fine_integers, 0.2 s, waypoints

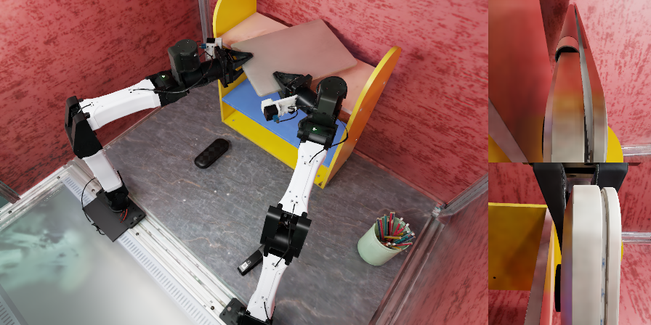R 480 17 432, 14 99 2, -6 -2 100, 15. L 484 127 436, 90 -43 2, -4 -5 100, 15. Camera -75 -336 1007, 42 36 -84, 65 -76 0
47962,1688,43214,875,21010,21429,1472,48441,12660,43641,14041,8278,9347,1493

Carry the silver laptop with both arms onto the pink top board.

48031,1611,41648,1582,21362,21363,18,48186,12983,42302,14055,8749,9043,0
